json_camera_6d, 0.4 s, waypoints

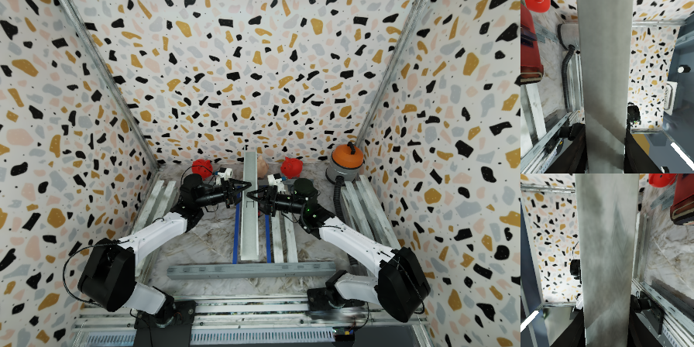R -31 83 706, -97 -12 22, 8 66 75, 39. L -44 53 733, 96 -21 19, 0 -67 -74, 36. Camera 891, -1 -67 -74
{"right": {"position": [-0.031, 0.083, 0.706], "rotation": [0.234, -0.744, 0.625, 0.083, 0.656, 0.750], "gripper": 0.039}, "left": {"position": [-0.044, 0.053, 0.733], "rotation": [-0.278, -0.714, 0.643, 0.001, -0.669, -0.743], "gripper": 0.036}}

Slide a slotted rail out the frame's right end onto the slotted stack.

{"right": {"position": [-0.024, 0.093, 0.708], "rotation": [0.206, -0.737, 0.643, 0.108, 0.670, 0.734], "gripper": 0.068}, "left": {"position": [-0.052, 0.058, 0.734], "rotation": [-0.265, -0.711, 0.652, 0.017, -0.679, -0.734], "gripper": 0.000}}
